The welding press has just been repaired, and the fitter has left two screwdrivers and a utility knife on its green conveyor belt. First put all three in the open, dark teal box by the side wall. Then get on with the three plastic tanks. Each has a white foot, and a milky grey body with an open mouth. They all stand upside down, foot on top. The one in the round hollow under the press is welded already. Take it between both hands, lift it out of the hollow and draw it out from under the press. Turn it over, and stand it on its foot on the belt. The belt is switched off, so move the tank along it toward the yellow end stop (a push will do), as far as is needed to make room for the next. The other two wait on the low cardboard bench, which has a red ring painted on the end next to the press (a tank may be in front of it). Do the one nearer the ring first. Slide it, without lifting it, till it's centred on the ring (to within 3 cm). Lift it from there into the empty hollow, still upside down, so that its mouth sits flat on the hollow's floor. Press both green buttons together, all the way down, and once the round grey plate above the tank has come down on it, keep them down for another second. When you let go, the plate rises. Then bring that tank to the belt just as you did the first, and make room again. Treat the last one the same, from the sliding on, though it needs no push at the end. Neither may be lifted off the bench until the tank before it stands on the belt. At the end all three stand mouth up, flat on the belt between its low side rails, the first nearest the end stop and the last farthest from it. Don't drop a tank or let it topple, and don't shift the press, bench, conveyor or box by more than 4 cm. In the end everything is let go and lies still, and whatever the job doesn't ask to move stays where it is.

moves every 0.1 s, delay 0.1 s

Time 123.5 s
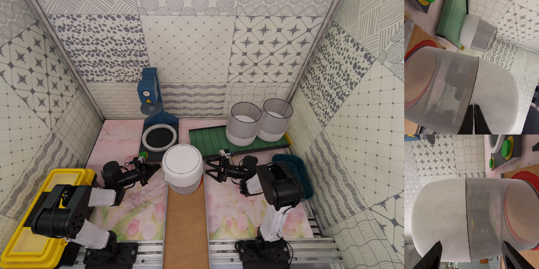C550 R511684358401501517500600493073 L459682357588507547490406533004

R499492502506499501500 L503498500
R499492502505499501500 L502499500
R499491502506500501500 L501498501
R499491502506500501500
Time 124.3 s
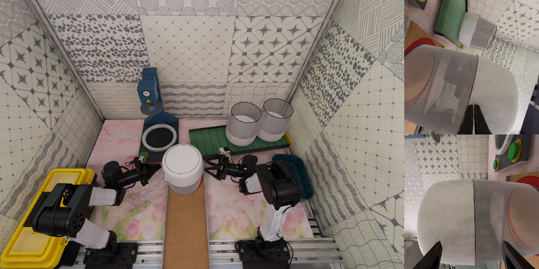C550 R510682359401499517498600498073 L460682357588506546490406533004

hold
hold
hold
R500502500
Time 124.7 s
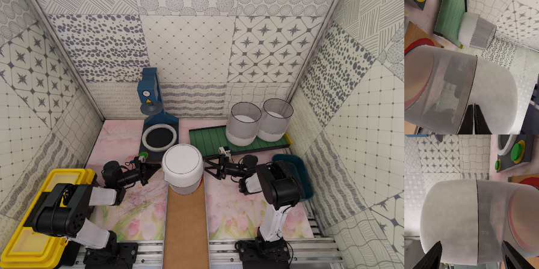C550 R510682359401498517498600499073 L460682357588506546490406533004

R500502500
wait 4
R497501498500499500500 L504501497500501500500
R495501496500498500500 L508501495500503500500
R493500494500497500500 L511501493500504500500
R492499493500497500500 L511500493500504500500
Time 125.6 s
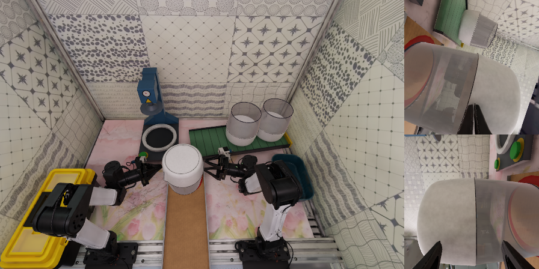C550 R509682358401498516498600498073 L461682356589506544490406533004

R494499495500495500500 L508499494500505500500
R496499496500494500500 L505499495500506500500
R495499495500493500500 L507499492500509500500
R492500492500493500500 L511499487501511499500
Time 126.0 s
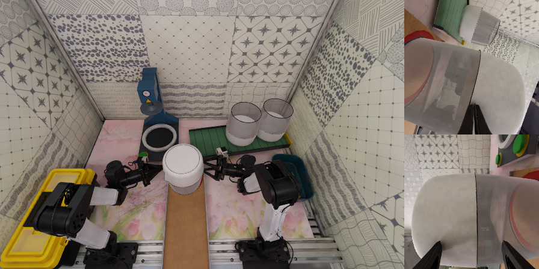C550 R508682357401498512498600498073 L463682356590507542491406534004

R490499489501493500500 L514497482501513499500
R488498487501492500500 L517496478502515498500
R487494486503491500500 L518492477503516498500
R486490486504491500500 L519488476504517498500
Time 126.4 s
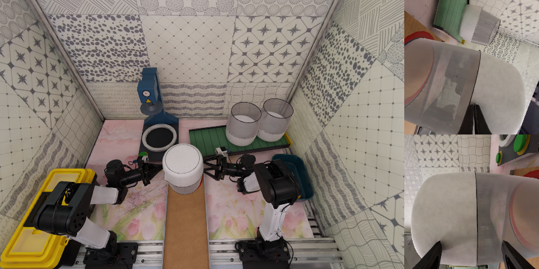C550 R507682357401498511498600498073 L463682356591506542491406534004

R486486486504491500500 L519484477504516498500
R486483487504492501500 L519481477504516498500
R486478487505492501500 L519477477504516498500
R486474487505492501500 L519473476505516498500
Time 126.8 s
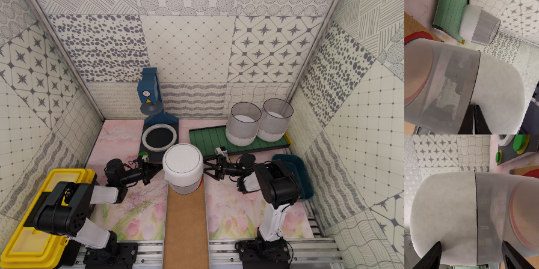C550 R507682357401499510498600497074 L463682357591507541491407535004

R486470487506492501500 L519470477506516498500
R486469486507492501500 L519469476507515498500
R486472486508492501500 L519471476508515498500
R486474485508492501500 L519473476509515498500
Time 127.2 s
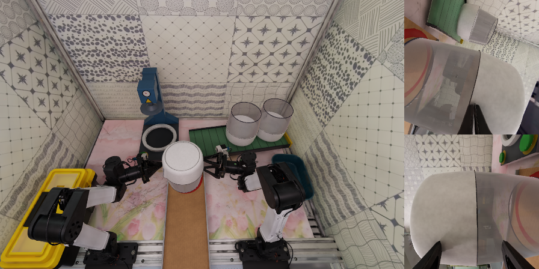C550 R507677358401498510498600498074 L463677357591507541491406534004

R486478486508492501500 L519477477509515498500
R486481486508492501500 L519480477508515498500
R486483486507492501500 L519481477508515498500
R486483486507492501500 L519481476508515498500
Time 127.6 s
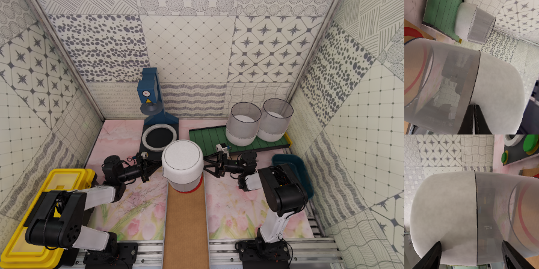C550 R507676358401498510498600498074 L463675357591506541491406534004

R486483485508492501500 L519481476508515498500
R486483485508492501500 L519481476508515498500
R486483485508492501500 L519481476508515498500
R486482485508492501500 L519481477508515498500
R484486491507493501500 L517484477508517498500
R481490496505495501500 L515487478507519498500
R477491503505495501500 L511488485507519498500
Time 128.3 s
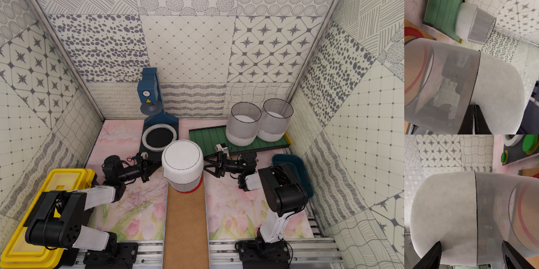C550 R507676358401498510498600498074 L463675357591506541491406534004

R472493509505496501500 L508491490506520498500
R467495514504496500500 L504494498505518498500
R463495517504496500500 L502494504504518498500
R458494520503495500500 L500494510504517498500
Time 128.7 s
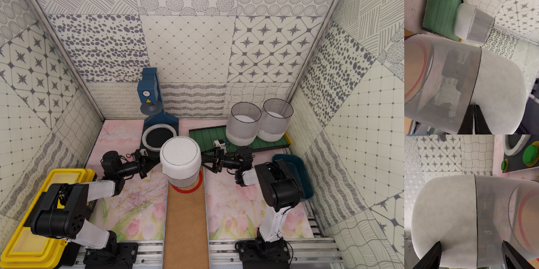C550 R504676365401498513498600498074 L459676362592506538492406534004

R454494522503494500500 L498494514503517498500
R449495522502494500500 L497495518502517498500
R446496522502493500500 L497495520501517498500
R443496522502492500500 L498495523500516498500
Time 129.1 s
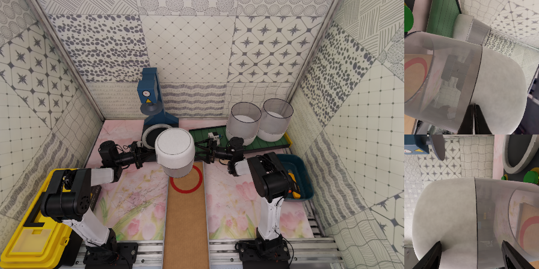C550 R496677379401499516498600498074 L452676375593505537492406534004

R440497521501492499500 L499495524499516497500
R438497519501491499500 L500494525499516496500
R435497516501491499500 L502494526498516496500
R433497514501490499500 L504492525499517496500
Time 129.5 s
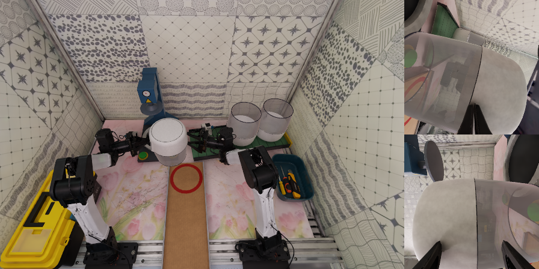C550 R486677395402499519498600498074 L442677392593506537492407535004

R432497511501489499500 L507491525499517495500
R431497506501488498500 L510490521499517495500
R430498502501488498500 L514491519498518494500
R431498496501488498500 L518490516498518495500
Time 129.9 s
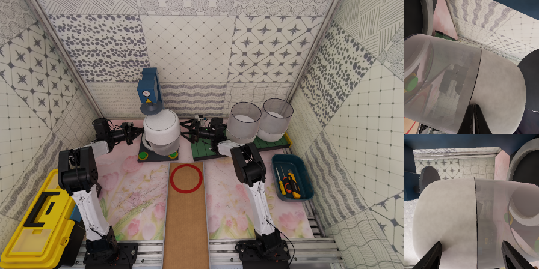C550 R477677410402499520498600498074 L432677408592505539491407535004

R432498492501488499500 L521489514499518495500
R434497485502487499500 L525488508500518496500
R435495480503487500500 L529488504501518496500
R440493473504487500500 L534487496502519496500
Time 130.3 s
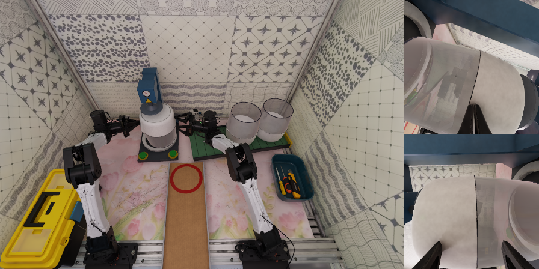C550 R470677421402499521499600498074 L425677421591506540491407534004

R443490468506487501500 L538486490503519496500
R447491463505487501500 L542487484503519495500
R449491461505487501500 L544487480502519495500
R450492460505487500500 L545488478502520495500
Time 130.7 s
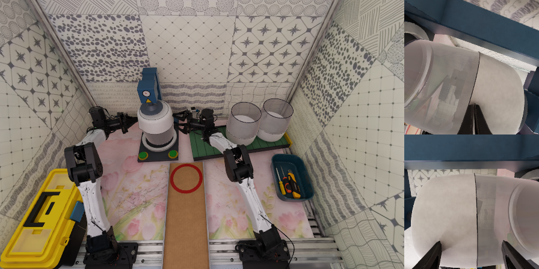C550 R467677424402498520498600500074 L422676425591506541492406533004

R450492460505487500500 L545489478502520495500
R451492459504487500500 L545489478502520495500
R451492459504487501500 L546488478502520495500
R451492459504487501500 L546488478502520495500
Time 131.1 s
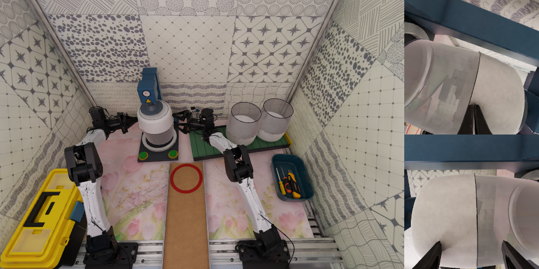C550 R467677424402499520499600500074 L422677425591506541492406533004

R451491459505487501500 L546487478502520495500
R451491458505487501500 L546487478502519494500
R451491458505487501500 L545487478502519494500
R451491459505487501500 L546487478502519494500
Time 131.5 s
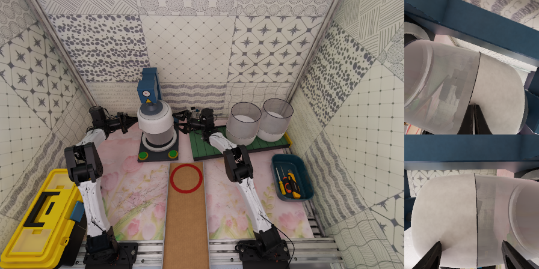C550 R467677424402499520499600500074 L422677425591507541492406533004

R451492459504487501500 L546488477502520495500
R451492459504487501500 L546488477502520495500
R451492459504487501500 L546488477502520495500
R451492459504487501500 L546488477502520495500
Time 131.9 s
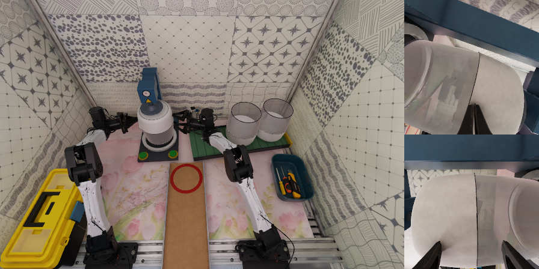C550 R467677424402498520498600500074 L422677425591506541491406533004

R449495458505487501500 L544492476501519495500
R448497457505488501500 L542495476501519495500
R447499456505488501500 L541497476501519495500
R447499455505488501500 L541497476501519495500
R449505456504487501500 L543501476501519495500
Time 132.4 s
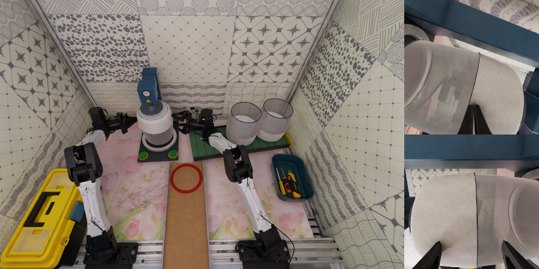C550 R466677423402498520498600500074 L421677425591506542491406533004

R451511457503488500500 L545506476501520495500
R453515459502488500500 L546509476500520495500
R454519459501488500500 L547511476500520495500
R454519460501488500500 L547510476499520494500
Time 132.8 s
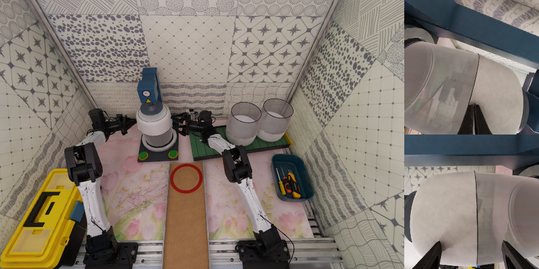C550 R465680422402499519499600500074 L420680425590506542491406533004

R454518460500488499500 L548509476498520494500
R455516461499488499500 L548506476498520494500
R455516461498488499500 L549505476497520494500
R455516461498488499500 L549505476497520494500
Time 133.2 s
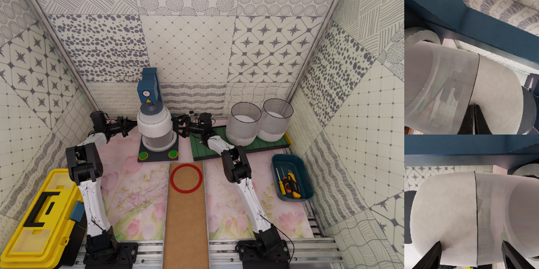C550 R465683422402499519499600499074 L420684425590506542490407534004

R455515462498488499500 L549505476497520494500
R455515462498489499500 L549505476497520493500
R455515462498489499500 L549505476496520493500
R455515462498488499500 L549505476496520493500
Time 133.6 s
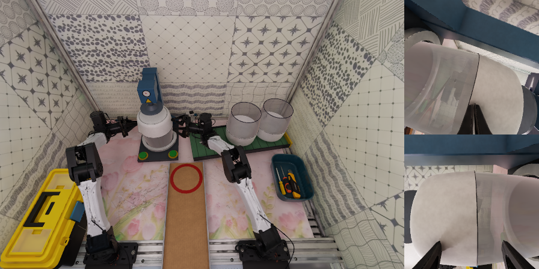C550 R465683422402499519499600500074 L420684425590506542491406533004

R455515462498489499500 L549505476496519493500
R455515462498489499500 L549505476496519494500
R455515462498489499500 L549505476496520494500
R455515462498489499500 L549505476496520494500
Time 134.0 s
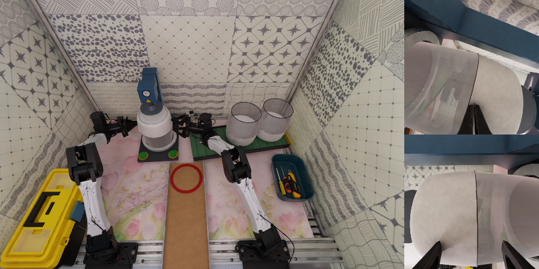C550 R465683422402499519499600500074 L420684425591505542490406533004

R455515462498489499500 L549505476496520494500
R465519470497491498500 L536508480495515495500
R475523479495494498500 L524511484495511496500
R486523488495496498500 L510513489495506497500
R497522497496499498500 L496514493495502498500
R508508496498499499500 L489503493497501499500
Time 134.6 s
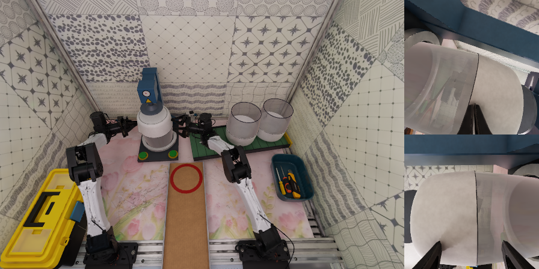C550 R465684422402499519498600500074 L420684425591505542491406532004

R519493495500498500500 L483491492500500500500
R521502496498507493493 L481497494499490506500
R520500498499516487493 L478504494498481513500
R522508479497522470473 L479516477491471522500
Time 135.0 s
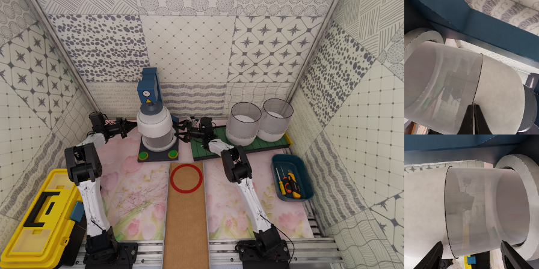C550 R467693419402505519504600492069 L418686423589508544491407535004

R523518461495524456477 L480521463486465530500
R519527443494516447467 L487529443480467540500
R513535435493506442479 L492537434476471547500
R508536442494498445474 L502537435476482548496
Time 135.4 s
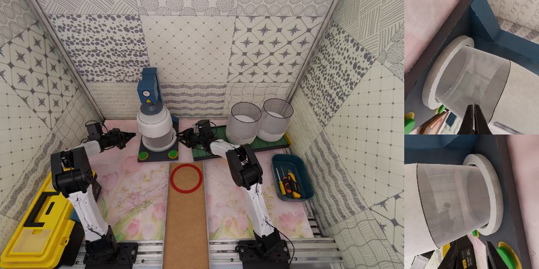C550 R472697408416541536537591482030 L415693409567539563502414551004

R510538450494495448484 L512538436477491546500
R504521471500494463483 L513530455485497534500
R496508487504495477492 L510524469492500523500
R498517495502497488500 L504524480495500511500
